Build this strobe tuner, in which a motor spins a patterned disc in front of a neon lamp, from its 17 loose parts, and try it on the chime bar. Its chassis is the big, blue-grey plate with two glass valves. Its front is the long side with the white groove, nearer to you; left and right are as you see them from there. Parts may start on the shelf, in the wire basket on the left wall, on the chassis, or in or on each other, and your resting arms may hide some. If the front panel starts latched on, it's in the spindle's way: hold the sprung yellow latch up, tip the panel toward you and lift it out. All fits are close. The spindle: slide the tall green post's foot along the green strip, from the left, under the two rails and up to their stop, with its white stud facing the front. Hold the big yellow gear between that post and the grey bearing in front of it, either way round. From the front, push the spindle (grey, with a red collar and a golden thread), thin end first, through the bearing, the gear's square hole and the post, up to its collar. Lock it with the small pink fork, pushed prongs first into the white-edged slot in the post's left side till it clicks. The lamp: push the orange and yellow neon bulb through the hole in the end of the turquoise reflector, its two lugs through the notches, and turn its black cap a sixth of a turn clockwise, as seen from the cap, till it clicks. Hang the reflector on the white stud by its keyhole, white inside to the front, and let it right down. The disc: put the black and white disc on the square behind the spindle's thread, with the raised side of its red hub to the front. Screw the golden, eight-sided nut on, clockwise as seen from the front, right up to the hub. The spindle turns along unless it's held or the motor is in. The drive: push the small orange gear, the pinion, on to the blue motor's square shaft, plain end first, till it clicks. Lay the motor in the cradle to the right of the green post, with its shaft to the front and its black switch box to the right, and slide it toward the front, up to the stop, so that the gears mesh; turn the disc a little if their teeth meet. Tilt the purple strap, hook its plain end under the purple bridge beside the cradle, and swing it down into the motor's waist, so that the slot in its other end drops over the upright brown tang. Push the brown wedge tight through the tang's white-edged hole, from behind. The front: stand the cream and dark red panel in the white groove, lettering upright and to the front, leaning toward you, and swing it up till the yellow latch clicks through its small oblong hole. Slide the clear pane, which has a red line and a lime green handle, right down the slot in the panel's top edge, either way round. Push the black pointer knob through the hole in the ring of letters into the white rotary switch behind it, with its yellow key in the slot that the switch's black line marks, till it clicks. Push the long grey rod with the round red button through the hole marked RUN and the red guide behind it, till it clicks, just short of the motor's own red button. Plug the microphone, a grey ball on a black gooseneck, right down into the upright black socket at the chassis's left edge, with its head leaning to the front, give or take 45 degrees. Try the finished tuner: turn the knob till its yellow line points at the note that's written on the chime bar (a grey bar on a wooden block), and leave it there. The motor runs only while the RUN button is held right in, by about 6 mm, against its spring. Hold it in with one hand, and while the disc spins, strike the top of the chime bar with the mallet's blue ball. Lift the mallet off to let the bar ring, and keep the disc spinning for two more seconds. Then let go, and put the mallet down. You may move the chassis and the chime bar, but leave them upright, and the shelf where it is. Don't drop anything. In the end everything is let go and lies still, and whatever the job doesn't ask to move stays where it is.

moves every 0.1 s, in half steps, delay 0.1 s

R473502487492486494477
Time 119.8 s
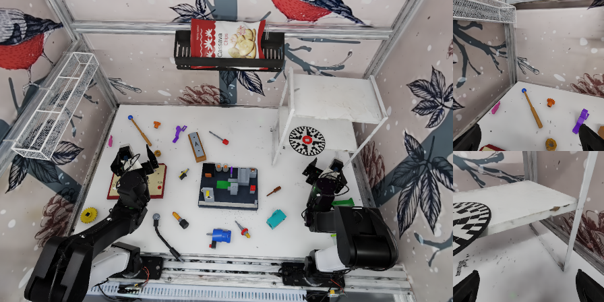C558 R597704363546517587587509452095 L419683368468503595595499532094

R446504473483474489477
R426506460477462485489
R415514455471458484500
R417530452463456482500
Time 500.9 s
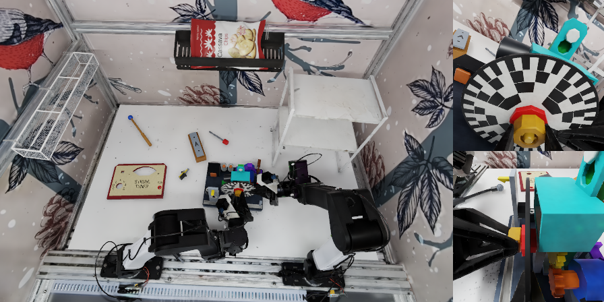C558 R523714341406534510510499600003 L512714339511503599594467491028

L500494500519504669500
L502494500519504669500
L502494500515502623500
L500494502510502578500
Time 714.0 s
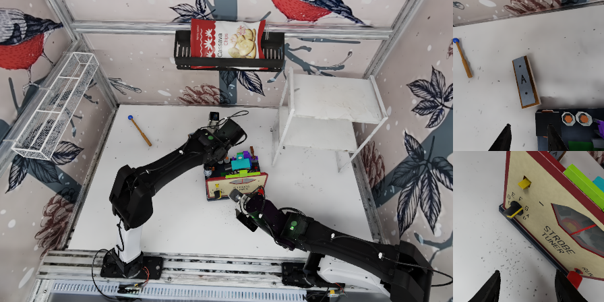C558 R515704326461566564566472570053 L482693381476572565597524509034

R467454518530536494500 L467528556497490484500
R477454519526530501500 L476520545497494486500
R483456521528534500500 L474518543499494484500
R481458519530534498500 L474518545499494482500
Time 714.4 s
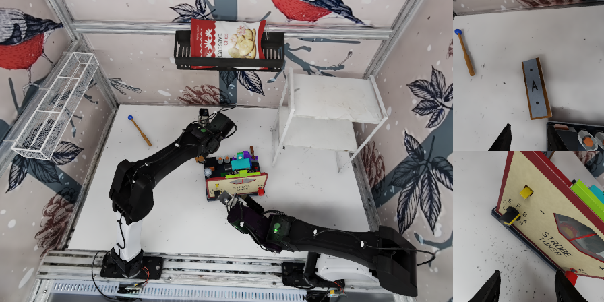C558 R510703326473564572569461561053 L473697388472575560596522517034

R469464514530534494500 L465522554499490482500
R479464515526528499500 L472520544499494484500
R483466517528530500500 L472520544501494484500
R483468515530530498500 L472514546503494482500
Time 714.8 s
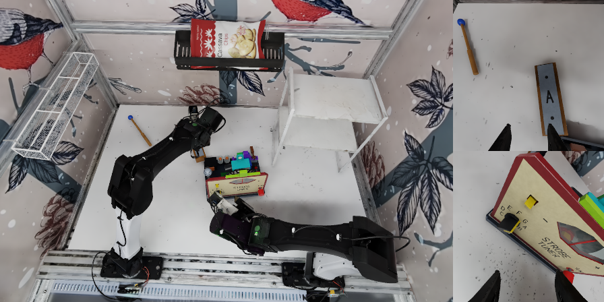C558 R506704326485561578570451552053 L464702394469577556595520525034

R471474512532532492500 L461518550503490482500
R480474509528526496500 L470518542503494484500
R485476511530526496500 L466518542503494484500
R487478513530526494500 L466514542505494484500
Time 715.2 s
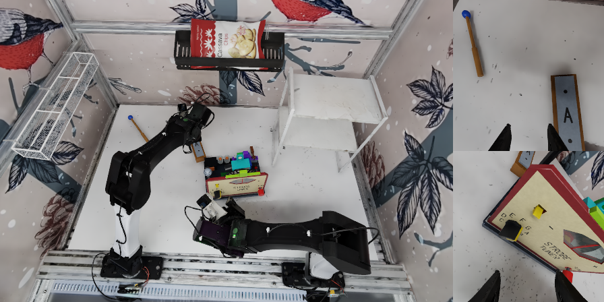C558 R501706326498556583570442542053 L455705399468579552593517532034

R475484511532528490500 L454522547503490484500
R482482509530522494500 L466520538503494486500
R488490509530522492500 L464518538503494484500
R489496511532522490500 L464512540507494484500
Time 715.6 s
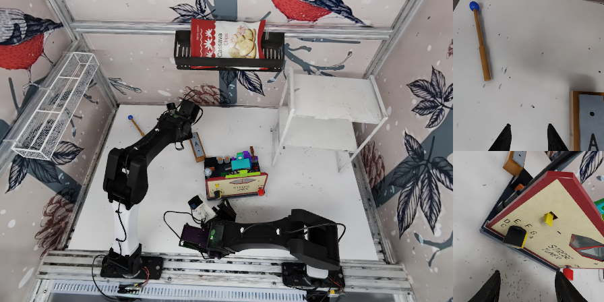C558 R496708327509552585569436532053 L446709402466581548591516539034

R475506513533524486500 L452514545507492482500
R484500509529516488500 L464512538507494484500
R497498512530512490500 L460512536507494486500
R501494520530510492500 L460510538509494483500
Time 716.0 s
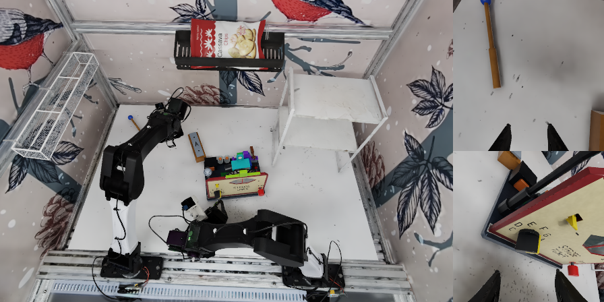C558 R493715328523545586567428519053 L435713405465583543587513547034

R490504529530510492500 L448514541509492483500
R491502527526506493500 L460510536509494485500
R499488518522502495500 L456510536509494485500
R503470514520500497500 L458506536511496485500
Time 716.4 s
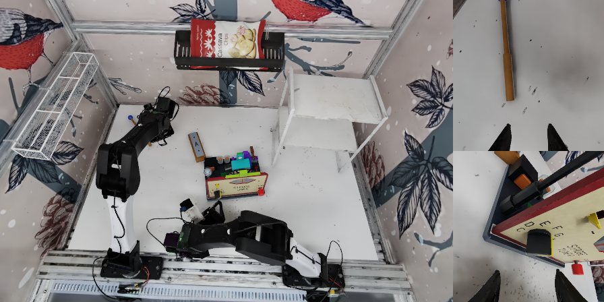C558 R492720330529540587564425513053 L424717407464585539583510554034

R499464512520498499500 L454506539511496485500
R497466512518498499500 L458504538511496487500
R497470512518498499500 L468504538511500487500
R497474510516496499500 L482500539513502489500
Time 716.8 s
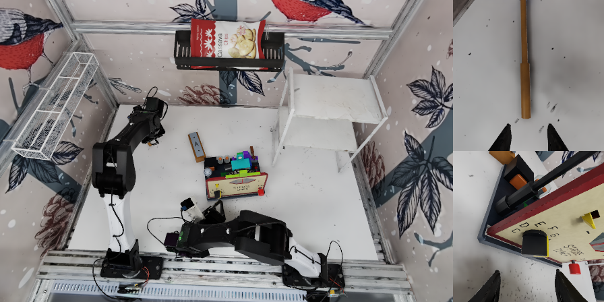C558 R492718331529537588565424511053 L415721408464586536580508560034

R496482508512498499500 L488496541513504489500
R498488506508498500500 L490494541514504491500
R500494502 L492492538514506491500
L494492536514506493500
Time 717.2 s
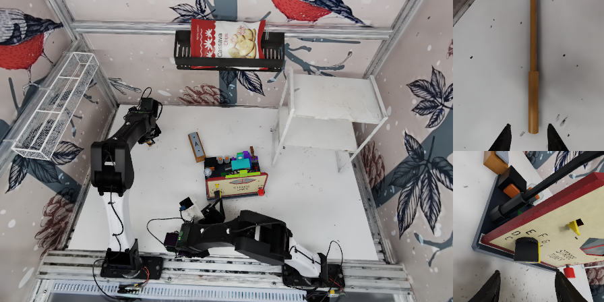C558 R492716332528532590564424507053 L411723409465587535578507562034

L496490536516506493500
L496492536514506493500
L496492534514506493500
L498492532514506493500
